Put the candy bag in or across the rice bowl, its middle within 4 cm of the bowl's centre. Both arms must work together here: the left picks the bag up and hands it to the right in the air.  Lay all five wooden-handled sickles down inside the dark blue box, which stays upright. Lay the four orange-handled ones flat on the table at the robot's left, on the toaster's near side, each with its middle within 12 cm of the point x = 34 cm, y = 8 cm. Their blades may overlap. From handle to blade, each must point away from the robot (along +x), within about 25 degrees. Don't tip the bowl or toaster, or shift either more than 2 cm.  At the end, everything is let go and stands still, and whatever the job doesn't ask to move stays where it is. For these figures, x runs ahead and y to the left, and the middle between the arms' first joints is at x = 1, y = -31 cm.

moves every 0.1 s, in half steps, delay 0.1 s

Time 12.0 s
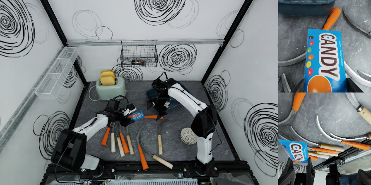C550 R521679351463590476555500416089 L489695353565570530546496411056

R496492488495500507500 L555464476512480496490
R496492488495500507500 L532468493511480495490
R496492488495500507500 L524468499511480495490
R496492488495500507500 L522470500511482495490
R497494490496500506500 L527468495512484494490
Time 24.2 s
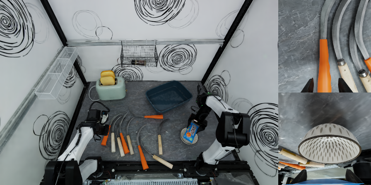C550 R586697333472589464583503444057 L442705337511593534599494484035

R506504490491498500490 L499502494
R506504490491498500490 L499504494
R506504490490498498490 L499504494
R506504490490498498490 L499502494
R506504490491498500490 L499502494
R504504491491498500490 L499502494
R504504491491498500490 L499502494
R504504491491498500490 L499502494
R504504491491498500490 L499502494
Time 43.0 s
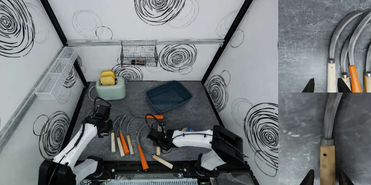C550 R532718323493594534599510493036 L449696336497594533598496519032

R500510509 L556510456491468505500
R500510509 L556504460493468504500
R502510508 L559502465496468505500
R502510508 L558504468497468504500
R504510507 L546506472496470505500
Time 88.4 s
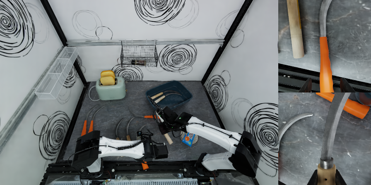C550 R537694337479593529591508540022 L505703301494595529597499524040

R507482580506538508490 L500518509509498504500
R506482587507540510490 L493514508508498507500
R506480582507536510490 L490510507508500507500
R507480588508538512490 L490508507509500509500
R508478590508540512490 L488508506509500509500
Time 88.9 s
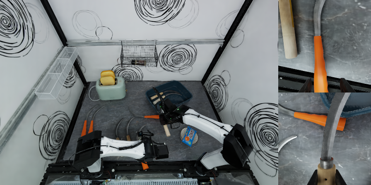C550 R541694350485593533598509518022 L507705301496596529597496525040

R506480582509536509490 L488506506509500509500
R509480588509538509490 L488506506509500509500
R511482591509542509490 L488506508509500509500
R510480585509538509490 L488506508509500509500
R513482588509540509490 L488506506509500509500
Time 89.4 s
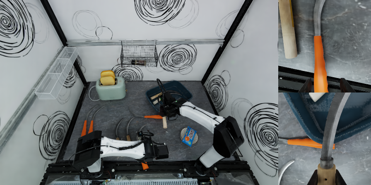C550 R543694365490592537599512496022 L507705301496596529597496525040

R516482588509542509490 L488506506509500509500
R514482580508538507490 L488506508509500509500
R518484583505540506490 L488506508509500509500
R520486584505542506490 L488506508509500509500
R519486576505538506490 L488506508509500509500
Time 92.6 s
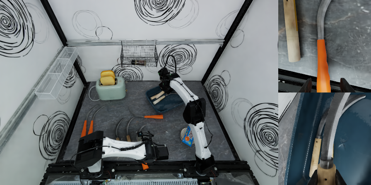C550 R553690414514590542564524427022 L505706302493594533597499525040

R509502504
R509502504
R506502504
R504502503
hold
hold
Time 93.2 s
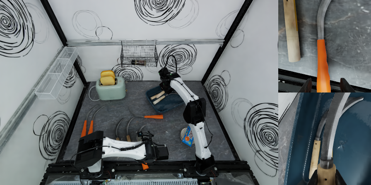C550 R555690414515590542563524426022 L505706302493594533597499525040

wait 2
R500518500493500499490 L497516504500498500500
R503534496487500497490 L495532507500494500500
R505556493482502496490 L495552516500492500500
R509570487479502495490 L502564521500490496500
R510572484479502495490 L508556525501492493500
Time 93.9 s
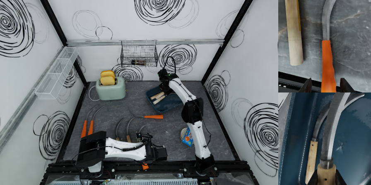C550 R555697415517591537563519424022 L503711302489594532597503525040

R509570487480502497490 L515542524502494490500
R507568487480502497490 L521524519501498488500
R504570491480502497490 L519518515502500490500
R502558490484502499490 L514514513501500493500
R499544489489502501490 L511514512
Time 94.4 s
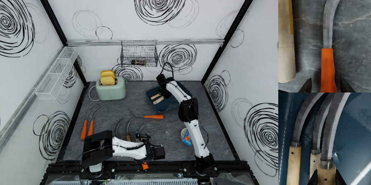C550 R556712414521594526562508422022 L502718304489594532596501529040

R501526488494500501490 L509512513
R498518492 L509512513
R498516492 L508510512
R496508497 L507508510
R496502497500500504514 L507506510501500497460
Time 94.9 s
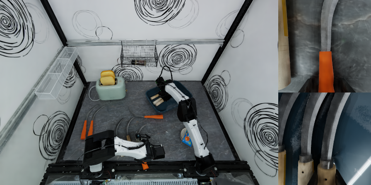C550 R557719413523595522562504421022 L503720305490594532596500529040

R496494497500500504509 L507504510501500497460
R496492497500500504507 L506504508501500497477
R497492495 L506504508501500497477
R496494493 L506504508501500497477
R498494492 L506504508
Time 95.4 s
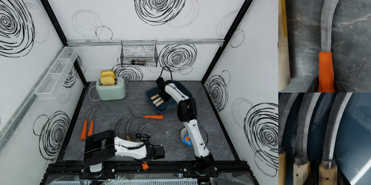C550 R557720413522595523562504421030 L503720305490594533596500529023

R496492493 L506504508
R495478491 L506494508
R495464489 L505482506
R484432481503496505500 L504454507
R475402473507494505500 L502428504
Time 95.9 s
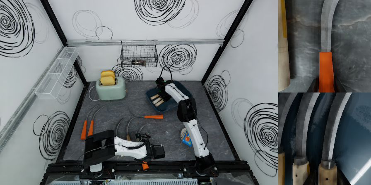C550 R557720413523595523562504421030 L502720306490594533596501529023

R452378450506484504500 L485406514
R432358434507476505500 L465394524500502496490
R422372426506472504500 L439412534
R426402421501470502500 L426430536498506501490
R438428424497472499500 L421448534499508503490
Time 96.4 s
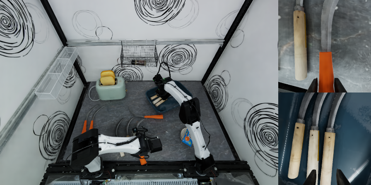C550 R549704407519594528567508426030 L499708309492594533595498530023

R465456444495480498500 L440468519498510505490
R465464441496478497500 L443470520498510505490
R458464436497474499500 L439470525499512503490
R444460425500470500500 L423466535498510501490
R447454444504474503500 L444470522499510498490
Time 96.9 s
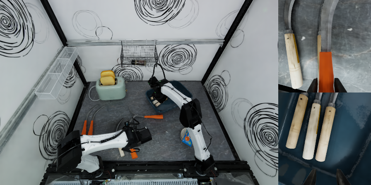C550 R541699396518595527576504435030 L486702316491594533596499528023

R443456446506474504500 L450476521499512498490
R447464444505474504500 L447486523498512501490
R443472433503472501500 L432486530497512499490
R452470446504476503500 L454486524498512496490
R445468445505474504500 L458488524497516495490
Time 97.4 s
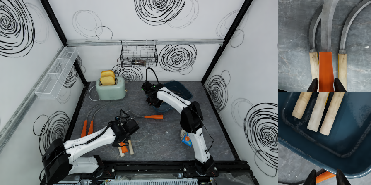C550 R529697383514595529586503449030 L470698324489594533596501529023

R448468441504472503500 L457492526499516494490
R443468433504470503500 L444492535498514492490
R454468445504476503500 L464490527501516493490
R450468442504474503505 L468490530503518492490
R449470441504474503505 L466490535504520491490
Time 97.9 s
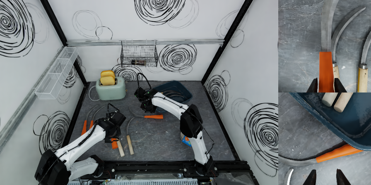C550 R518697372510594531593503463031 L456698329487594531596504527023

R445472432503470501500 L449490544503516489490
R457470443504476503500 L468488539506516490490
R454470440504474503500 L472488541508520489490
R453470439504474503500 L469490545508522489490
R446470433504472503500 L450490552509518491490
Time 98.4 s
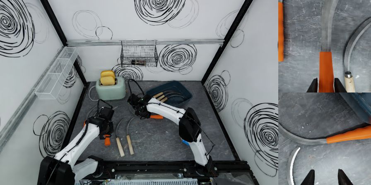C550 R507697362506594532597502477035 L444699334489595529597504525023

R457470443504476503500 L467490546509518491490
R457470441503474501500 L472488550512520492490
R454470440503474501500 L466484560513520491490
R447470435503472501500 L450482568516518492490
R455470447504476503500 L464474566519516493490
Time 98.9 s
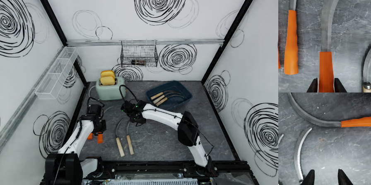C550 R498696351501594534600502491035 L432702338491596525597504522023

R453478443500474500500 L476476566521518494490
R455488442499474498500 L478484563520516494490
R445490436499470498500 L470494565520514494490
R458498445497476495500 L475488557520510494490
R457508439498474492500 L490484555522510495490
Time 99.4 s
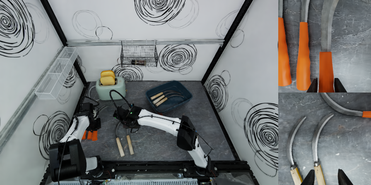C550 R486693341493593535600505506035 L423706343492597524598503519023

R456510437498474492500 L499484550522510495490
R451510431498470492500 L500488547521508496490
R462506443499476494500 L500490540518506495490
R461508441499474494500 L504488534515506494490
R461512441499474494500 L506484529515504494490
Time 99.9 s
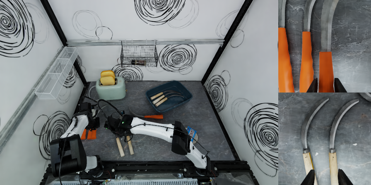C550 R476695330490593534598503521035 L421707346493596527599503516023

R456514440499472494500 L506484526515504494490
R467514449499478494500 L508484525515504494490
R477520455497480495500 L508484525515504494490
R485524467497484495500 L508484525512504494490
R486526473497486495500 L508484525512504494490
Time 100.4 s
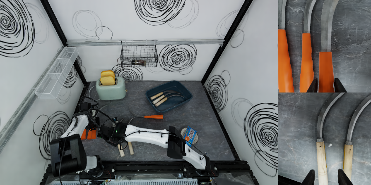C550 R468698321487594533595502532035 L421707347493596528599503515023

R487530475497488495500 L508482525512502494490
R485526476498488496500 L508482525514502493490
R485514476497490499500 L508482525515502494490
R490510480498490501500 L508482525515504494490
R492514484498492501500 L507482523513502495490
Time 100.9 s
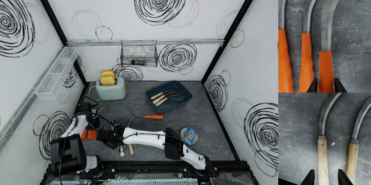C550 R467702319489594532594499535035 L421707347493596528599503515023

R495518487497492499500 L507482523512502494490
R499522485496494497500 L507482523512502494490
R499520485496494497500 L507482523512502494490
R502520486496494497500 L507482523512502494490
R503518485498494496500 L507482523512502494490
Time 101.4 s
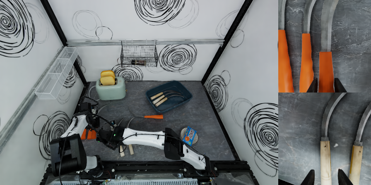C550 R466704319487594533593501536035 L421707347493596528599503515023

R503516485497494495500 L506482521513502495490
R502510486496494497500 L504482521513502498490
R501508484496494497500 L502484517511502499490
R501508484496494497500 L500486513507502501490
R502508486498494496500 L499486512507500501490
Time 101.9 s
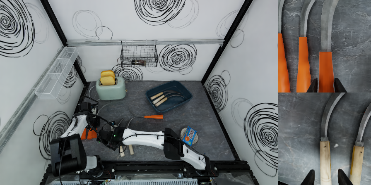C550 R466705319487594533593501536035 L422707348496595530599500514023

R502508486498494496500 L498486510507500501490
R502508486496494497500 L498486510507500501490
R502508486496494497500 L498486510507500501490
R502508486496494497500 L498486510507500501490
R503508485498494496500 L498486510507500501490
R503508485498494496500 L498488510
R503508485498494496500 L499490507
R503504487496494497500 L500494504
R501504488496494497500 L500494504
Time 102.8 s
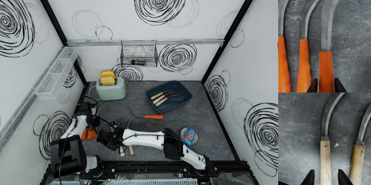C550 R466705319487594533593500536035 L422706349496594533599500514023

R503504489496496497500 L500496504
R503504489 L499496503
R503504489 L500496504
R503504489 L499496503
R502504490 L499496503
R502504490 L499496503
R502504490 L499496503
R503502492 L499496503
R503502492 L499496503
R501520497 L500504504
R499536503 L500512504
R497558511499496498500 L500522504
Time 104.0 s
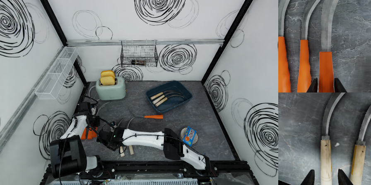C550 R466706318487594532593500537035 L422705350496594534599500514023

R490574516 L500534500
R489566517 L502546495
R488552520 L503556489492500497490
R490532516 L503556489492500497490
R491520513 L503552492495500498490
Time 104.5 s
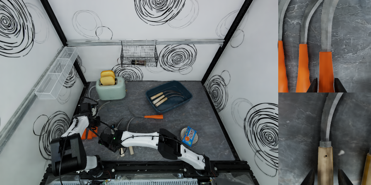C550 R465717320488594532592498539035 L422709351495593536599500515023

R494518510 L503554492
R497520508 L503554492
R499522507 L503552492
R502522508 L503544492
R502520508 L503538492
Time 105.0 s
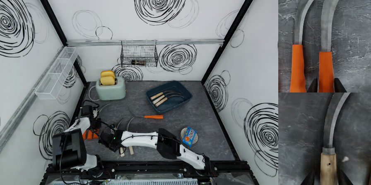C550 R464719321486594532592500539035 L422715351495593536599499515023

R501516506 L503534489
R503514505497498499465 L504532487493502499514
R503512505496498497465 L504528487493502499509
R505512504496498497480 L505526484492502497508
R505512504496500497480 L504526482490500498500
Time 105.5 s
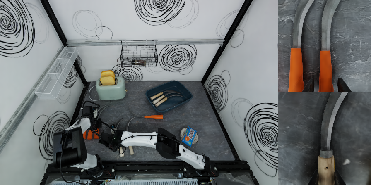C550 R464720321486594532592500539021 L421717352495593537599500515033

R505512504497500499480 L506526481490500498500
R505512504 L505526479490500498500
R505500504 L506514477490500498500
R504488503 L507500474490502498500
R506460504 L508474471490502498500
R509430504 L507450470490500498500
R519410520498506501490 L505446475493500499500
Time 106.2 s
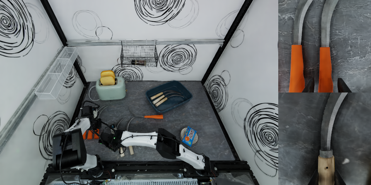C550 R464719321487594532592499539021 L422714351495593537599500515033

R532400533499514503490 L505460475490500498500
R535408534500514504490 L507488470486500498500
R544406543501520506490 L508500471485500497500
R550406549503522510490 L506500477487500497500
R561412554503526510490 L504492482490502498500
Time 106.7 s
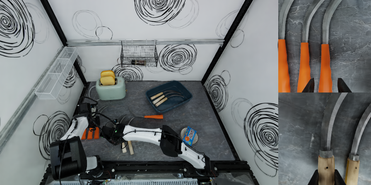C550 R470710326492595531594497534021 L422706350495593537599500515033

R551430543502522508490 L504494487493502499500
R551434546504524507490 L503494487493500499500
R552436545504524507490 L504494487493500499500
R565434552504528507490 L503492487493500499500
R555434546505524506490 L503492489
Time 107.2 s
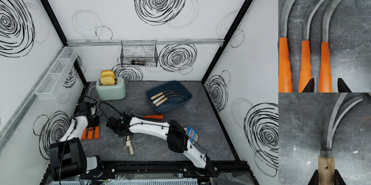C550 R479704335495595532598498521021 L422703349495593536599499515033

R555432550506524508490 L503494489
R557436550506526508490 L503492489495500498500
R568438555505528506490 L503490489495502498500
R557444545505524506490 L503494489
R560450548507524505490 L509494491493500499500
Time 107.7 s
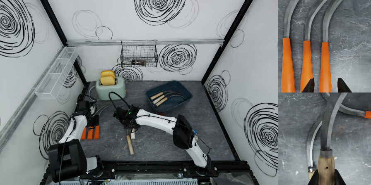C550 R490698345499595533600500506021 L422700349495593536599499514033

R563456549507526505490 L515496490492498497500
R574458557507530505490 L519494493492496497500
R559458549507524505490 L516498492493494499500
R559458553510526506490 L533500494491488496500
R559460550510526506490 L548502498490482494500
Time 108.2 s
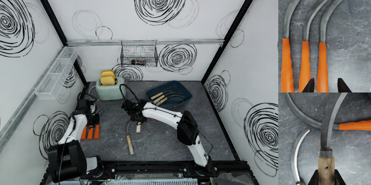C550 R501697355504595532600499490021 L424698350496593536599498516033

R569462557510528506490 L562500502490478494500
R556460548510524506490 L545506500489478497500
R559458553510526506490 L547512500486472494500
R559460553510526506490 L556518500483466493500
R567460560511530508490 L574516505483462493500
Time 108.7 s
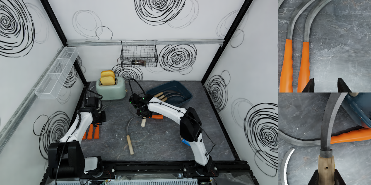C550 R512697364509595531597499476021 L435696353499594534597493524033

R555460550510524506490 L556516500485468497500
R558460551510524506490 L549516500485464497500
R558460551512526505490 L554516500483462497500
R564460559512528505490 L567516504482460496500
R553460551512524505490 L554516500485468497500
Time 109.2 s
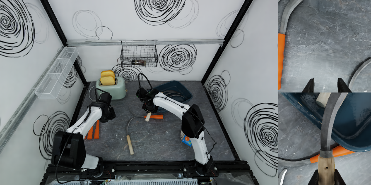C550 R523697373513594530592499462021 L450696356501596530591487539033

R553460556512526505490 L548516498484464499504
R555464555511526503490 L553518498484462499500
R563470562511528503490 L569516503481462498500
R557480550507524501490 L552520496485470501500
R561490550504526498490 L546520494483466502505
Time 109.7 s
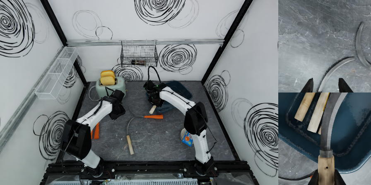C550 R534692384514593533585505448021 L466695360503597526583483554035

R559492550501526497490 L551520494482464500505
R568488558504528498490 L568518501481464498500
R559488544504524498490 L552522496485470501500
R563488540501524497490 L552522491482470500500
R558486542502524499490 L555522490480466501500
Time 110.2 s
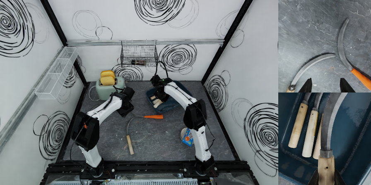C550 R545692395519593530576506435021 L479695364505597523571480568040

R563488549504526498490 L572522497479464499500
R556492534501522497490 L554524488480472501500
R547492521500518496490 L553526484480472501500
R534490514500514496490 L553524484478468500500
R531490516501514497490 L571522493477466498500
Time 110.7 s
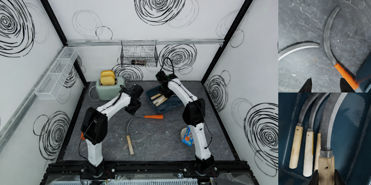C550 R554692403522593529568507427021 L493694368508598520557479579040

R524490512501512497490 L554526486479474502500
R526492507501510497490 L551532481477472503500
R521492501500508496490 L548534480477472503500
R515492499501506497490 L556532487477470503500
R512492501 L544534480479476506500
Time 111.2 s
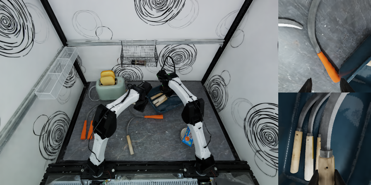C550 R556692404522593528565507424021 L505692372512598518544479587040

R512492501 L528546476480480508500
R512490501 L515556472480484510500
R512492501 L512560476480486510500
R512492501 L513560478482488509500
R512492501 L512554480485492510500
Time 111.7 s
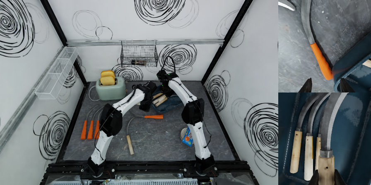C550 R556692404523593527565507424021 L514695373514598515533481593040

R512492501 L507550478487494509500
R512492501 L503548480489496510500
R512492501 L499552480489498510500
R512492501 L498558479489500510500
R510492502 L494560476488500511500
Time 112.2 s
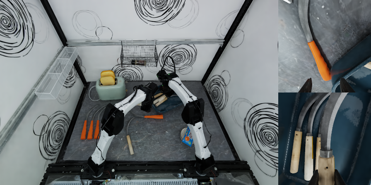C550 R556692404523593527565507424021 L516697374515598515529482594040

R510492502 L494556474487500514500
R507492501 L494548474488500513500
R503492501 L492546475488500513500
R501492502 L492546475487500514500
R501492502 L491546473487500514500
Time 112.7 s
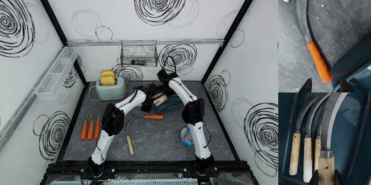C550 R557692404524593527564506423021 L517699374515598515529481594040

R501492502 L491544473487500514500
R501492502 L491544473487500514500
R501492502 L491546473487500514500
R501492502 L491544473487500514500
R501492502 L491544473487500514500
R501492502 L491544473487500514500
R501492502 L491544473487500514500
R501492502 L491546473487500514500
R501492502 L489540474488500513500
R501494502 L489530479489500510500
R501494502 L488518486493500508500
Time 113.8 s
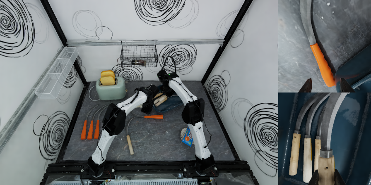C550 R557692404524593527563506423021 L517702372513598512530485594040

R501494502 L490514489495500507500
R499494503 L490514489495500507500
R501494502 L490514489495500507500
R501494502 L491514491495500507500
L491514491495500507500
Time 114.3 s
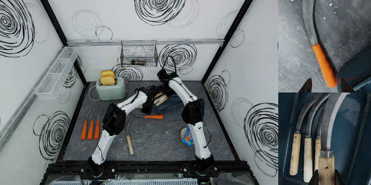C550 R557691404524593527563506423021 L517703371512599511530486594040

L491514491496500506500
L492512493496500506500
L494510492496500506500
L494510492496500506500
R500514500499500498490 L493530495496500506500
R498532501497500499490 L494548496496500506500
R498556501495500498490 L497574499496500506500
R497574499493500499490 L498594501496500506500
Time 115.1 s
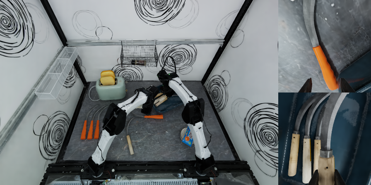C550 R557693404525593526563505423021 L516706371511599510530487595040

R496582502495500498490 L500582504
R496588505495500498490 L501564506
R494590505496500500490 L504540507
R495594507496500500490 L501528506
R496586505 L496528502
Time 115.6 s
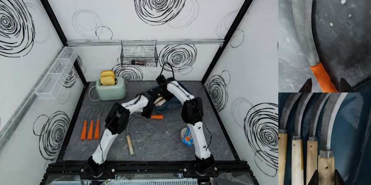C550 R558705403526594523563501423021 L517717372511599509530488595040

R495574503 L494530496
R495558503 L493532495
R495546503 L490530494
R496540500 L491528496
R496540497 L490526494
